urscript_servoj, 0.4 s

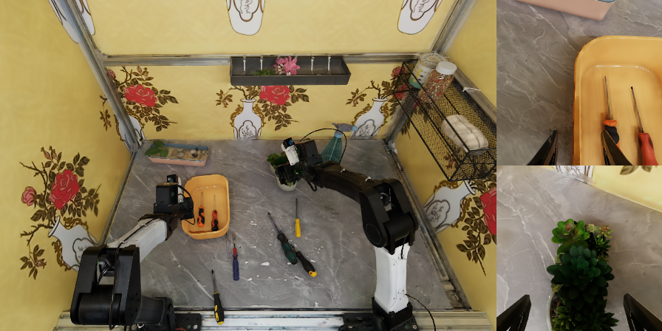R joints 23 120 86 -11 -4 -2, 516 -84 85, 63 32 -71, 45 -89 0, 92. L joints -1 82 37 -2 0 -9, 366 296 73, 68 -2 -73, 9 -99 11, 42. Camera -124 54 882, 64 1 -77, 0 -100 -2
servoj([0.3941, 2.1016, 1.5069, -0.1916, -0.0662, -0.0362]) # right
rq_move(0) # right
servoj([-0.0260, 1.4359, 0.6515, -0.0372, -0.0022, -0.1657]) # left
rq_move(138) # left

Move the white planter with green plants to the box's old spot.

servoj([0.3964, 2.2074, 1.5278, -0.0797, -0.0534, -0.0328]) # right
servoj([-0.0307, 1.5176, 0.6087, 0.1059, -0.0068, -0.1680]) # left
rq_move(137) # left
